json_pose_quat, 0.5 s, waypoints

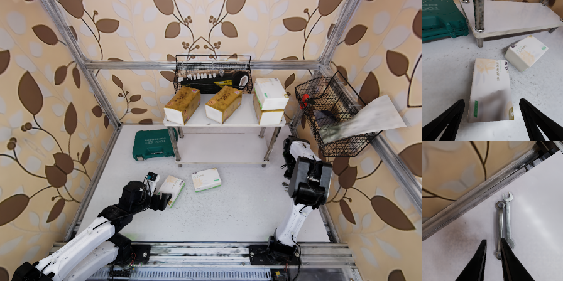R 299 -463 62, -23 -41 -88, -83 56 -5, 23. L 230 176 85, 64 -42 -65, -40 -90 18, 92. Camera -140 -59 887, 65 1 -76, 0 -100 -1
{"right": {"position": [0.299, -0.463, 0.062], "rotation": [0.203, 0.450, -0.859, 0.135], "gripper": 0.023}, "left": {"position": [0.230, 0.176, 0.085], "rotation": [0.168, 0.895, -0.152, 0.385], "gripper": 0.092}}

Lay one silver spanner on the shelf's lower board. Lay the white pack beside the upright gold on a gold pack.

{"right": {"position": [0.286, -0.461, 0.061], "rotation": [0.229, 0.455, -0.853, 0.117], "gripper": 0.022}, "left": {"position": [0.230, 0.177, 0.085], "rotation": [0.172, 0.893, -0.155, 0.386], "gripper": 0.093}}
